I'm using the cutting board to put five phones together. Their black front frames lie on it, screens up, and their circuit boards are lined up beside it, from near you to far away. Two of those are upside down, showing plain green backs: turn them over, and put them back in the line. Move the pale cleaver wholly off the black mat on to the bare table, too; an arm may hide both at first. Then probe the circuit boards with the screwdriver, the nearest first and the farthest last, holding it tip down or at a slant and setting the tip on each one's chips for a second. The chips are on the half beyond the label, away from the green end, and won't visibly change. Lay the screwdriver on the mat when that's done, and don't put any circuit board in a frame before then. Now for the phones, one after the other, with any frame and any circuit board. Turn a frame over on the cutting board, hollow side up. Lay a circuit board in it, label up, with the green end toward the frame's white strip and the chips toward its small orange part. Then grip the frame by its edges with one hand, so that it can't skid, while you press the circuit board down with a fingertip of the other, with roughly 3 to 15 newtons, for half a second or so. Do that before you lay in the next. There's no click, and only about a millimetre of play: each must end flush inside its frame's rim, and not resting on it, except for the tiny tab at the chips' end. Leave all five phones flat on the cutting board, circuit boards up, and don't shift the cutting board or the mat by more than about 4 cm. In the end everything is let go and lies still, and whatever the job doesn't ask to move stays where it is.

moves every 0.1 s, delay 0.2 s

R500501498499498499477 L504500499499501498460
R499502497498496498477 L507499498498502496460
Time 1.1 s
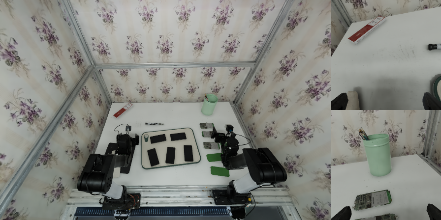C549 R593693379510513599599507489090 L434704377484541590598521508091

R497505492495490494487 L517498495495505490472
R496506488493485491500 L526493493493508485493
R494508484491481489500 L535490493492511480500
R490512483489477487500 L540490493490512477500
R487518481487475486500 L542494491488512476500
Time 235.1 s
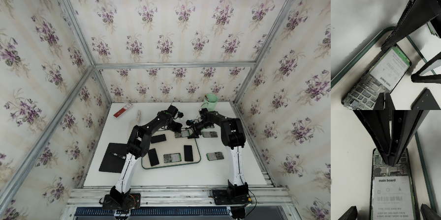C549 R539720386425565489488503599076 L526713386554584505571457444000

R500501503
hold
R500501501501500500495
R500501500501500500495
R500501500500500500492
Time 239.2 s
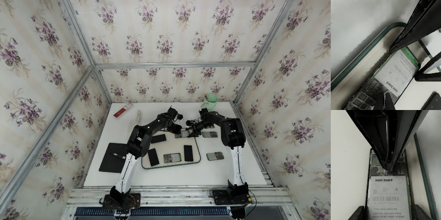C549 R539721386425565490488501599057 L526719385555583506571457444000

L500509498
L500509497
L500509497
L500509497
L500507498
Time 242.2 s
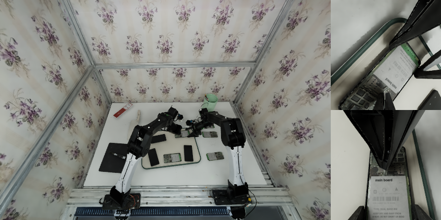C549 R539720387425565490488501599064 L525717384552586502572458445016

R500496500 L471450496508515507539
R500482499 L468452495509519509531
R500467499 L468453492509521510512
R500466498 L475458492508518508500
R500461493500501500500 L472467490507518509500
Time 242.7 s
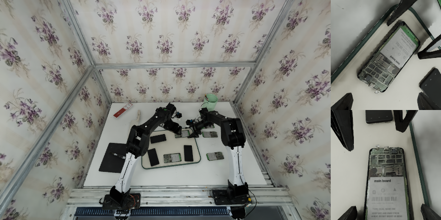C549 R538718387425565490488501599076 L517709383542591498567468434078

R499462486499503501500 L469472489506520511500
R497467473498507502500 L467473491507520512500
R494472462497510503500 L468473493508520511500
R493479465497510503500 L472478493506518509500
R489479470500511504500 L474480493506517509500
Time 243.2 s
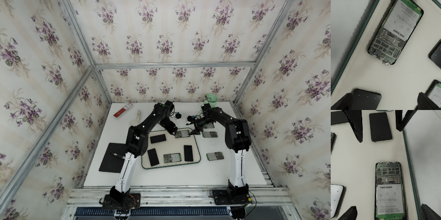C549 R539704381424564495494500600076 L507706381527596495555481419078

R486479472501511505500 L475481493506516508500
R486479466501512505500 L474481494506516508500
R488482479501509504500 L479480494505512505500
R489482481502510504500 L479477495506512505500
R490483479501512504500 L479477495507513505500
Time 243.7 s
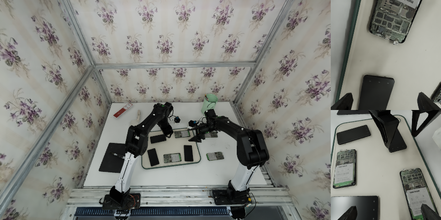C549 R537697367421562503505502600076 L500709379514599493543488411078

R491484468500513504500 L478476495508514506500
R491485478501511503500 L483471499509511503500
R493485485502511502500 L487472502510510501500
R494491489501511501500 L489475504510508499500
R495495485500511500500 L490478503509507499500
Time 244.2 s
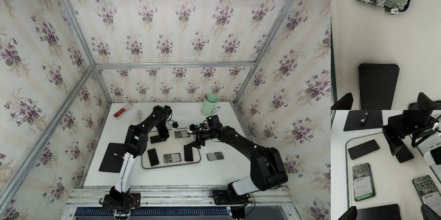C549 R533687356418556514517501599076 L492714376501600492530492405078

R496494487501510501500 L492477504508506499500
R497495492502509501500 L494475505509505498500
R498497495501508500500 L496473505508505497500
R498500499501506500500 L497472504507503497500
R498501500502505499500 L499471505508503496500
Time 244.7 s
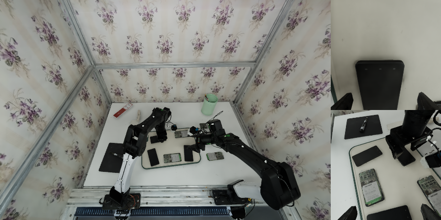C549 R532684348419555520525502597076 L489717375496600493524494403078

R498502499502505499500 L499472504507502496500
R498501497502505500500 L498474503507502496500
R498499496503505500500 L499473504507501496500
R498499497503505500500 L499473504507501496500
R498500500503504500500 L500470504507501495500
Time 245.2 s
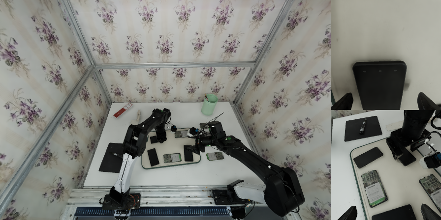C549 R531683346419555522528503596076 L489719376495600494523495403078

R499502503502503500500 L500469504506501495500
R499503504502503499500 L500468503506501495500
R499504504502503499500 L500467504506501495500
R499504504502503499500 L500467504506501495500
R499503504503502499500 L500469503506501496500
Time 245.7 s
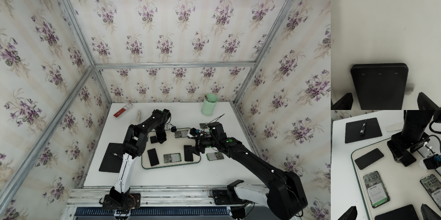C549 R531682345420554524530503595076 L488720376495600495522496403078

R499503503503502500500 L501476501504500496500
R500501503 L502486499502500497500
L501496497
R500497502 L500502496
R499498501 L500503497
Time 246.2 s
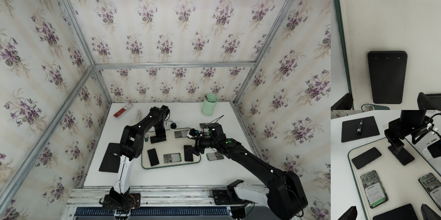C549 R531683346421555526532501595076 L489711377500600502522502402078

L500502499
hold
hold
hold
L500510500
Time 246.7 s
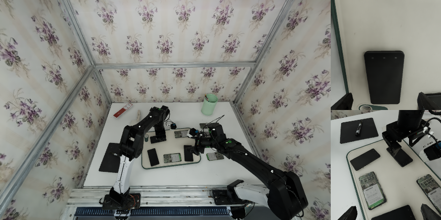C549 R531683346420554527532500595076 L489711377500600500522500402078

L499517500
L500519501
L501517504
L503515507
L502516506
L502516505
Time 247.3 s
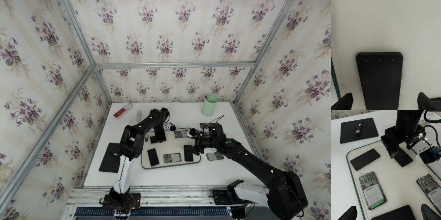C549 R531683346420554527532500595076 L488716375499600499522499402078

L502515505
L502516504
L502517504
L502516504
L502514503
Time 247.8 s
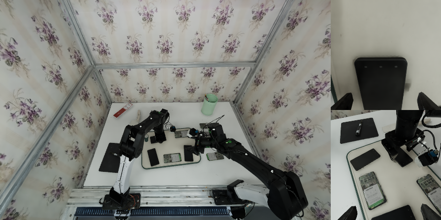C549 R531683346420554527532500595076 L488719376500600500522500402078

L502512503
L501512502
L501512502
L501512501
L500511501
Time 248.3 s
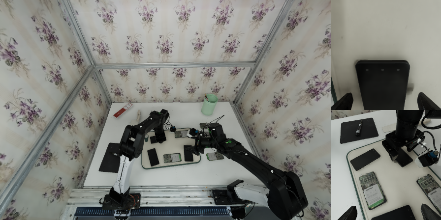C549 R531683346420554527532500595076 L488719376500600501522501402078

L500507500499500501495
L500503501500500501495
L500501501500500501492
L500501501500500501492
L500501501500500501492
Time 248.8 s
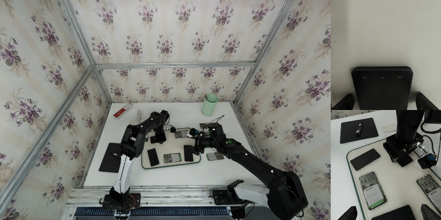C549 R531683346420554527532500595076 L488722376500600500522500402072

L500501501500500501492
L500501501500500501492
L500501501500500501492
L500501501500500501492
L500501500500500501492
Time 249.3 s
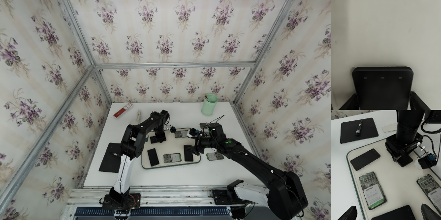C549 R531683346420554527532500595076 L488722376500600500522500402057

L500501500500500501495
L499501500500500500495
L499501500500500500506
hold
hold
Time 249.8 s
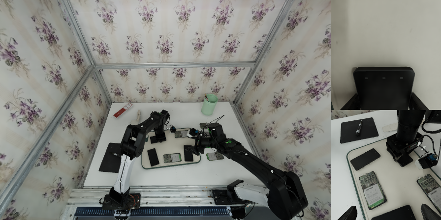C549 R531683346420554527532500595076 L488722377500600500522500402057

hold
R499500499500498502500 L499491500
R498501499500497504500 L499481499
R495503498501494510500 L500466499
R493505499502491514500 L501452499
R493502501503492514500 L501453498
R491496503505491518500 L503461492501501493500
R489492502507489522500 L504469484501501489500
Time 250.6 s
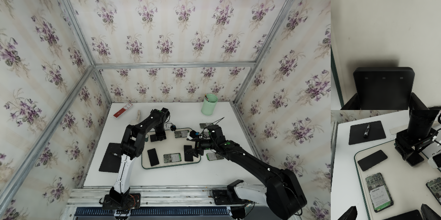C549 R529687343414548519525506597076 L489715378499600501522501402057

R488494501507488525500 L510467479502502481500
R488494501508487526500 L516459481506503473500
R488488501510487527500 L522455486509503468500
R489483502512487528500 L525455488510503465500
R492479502512489524500 L528457489510503464500
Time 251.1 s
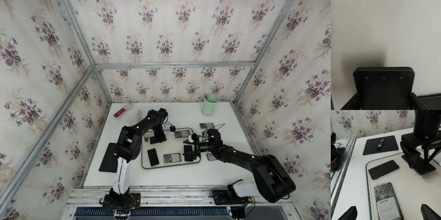C549 R524692342403524506509512599076 L489712369513599497521494402057

R495477502513492520500 L530459488510504463500
R498477502512495515500 L530458488510504463500
R501479501510498510500 L530455488511505463500
R502483502508500506500 L530453488511505463500
R502490503505501503500 L529452488512505462500
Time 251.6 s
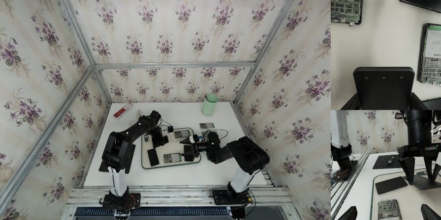C549 R521690342400505496497507600076 L494707362542591500519491402057

R502495504503502502500 L529451487511504462500
R502497505502503501500 L528450487511504462500
R502498505501503501500 L528448488511504462500
R502500505 L527447488512504461500
R502501504 L525446487512504461500
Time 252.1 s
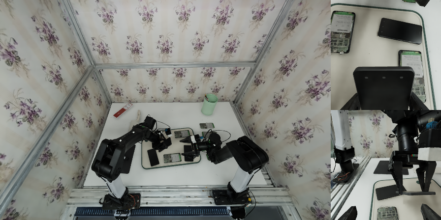C549 R521686341400501495495501600076 L501702355571571502514490401057

R501502503 L524445486512505461500
R500503502 L523443487513505462500
R500503501 L522442488514506465500
R500502501 L518444490514506470500
L517444490514506473500
